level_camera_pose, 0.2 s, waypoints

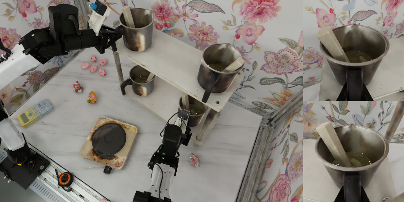R 138 731 372, 45 34 82, 88 -2 -48, 18. L -121 450 573, 76 31 57, 60 0 -80, 18. Camera 880, 0 84 55, 100 0 0
R534683343545534582588498452018 L470612393576531557560500420018

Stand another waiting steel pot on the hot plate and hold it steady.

R534677343546530584588500452000 L470614393575533557560500420000
